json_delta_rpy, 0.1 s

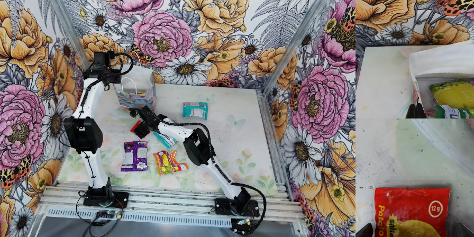R 393 204 19, 31 52 -80, 86 -51 0, 86. L 549 333 265, 72 3 -69, 0 -100 -5, 3. Camera -174 -12 980, 56 1 -83, 5 -100 3

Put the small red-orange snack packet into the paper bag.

{"right": {"grip": 0.86}, "left": {"grip": 0.00}}
